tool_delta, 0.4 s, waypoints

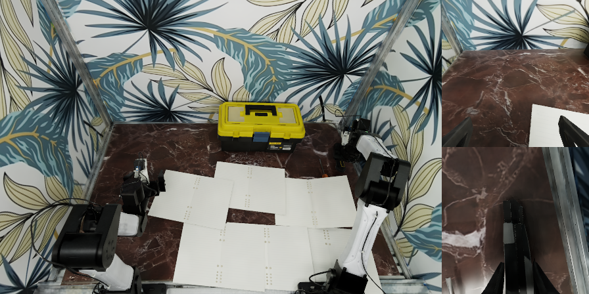R 526 870 637, 9 93 36, 98 -1 -21, 32. L -261 794 503, -2 30 95, 100 1 2, 95. Camera 897, 1 78 62, 100 -1 0

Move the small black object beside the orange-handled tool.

R505499514502506499468 L500500500
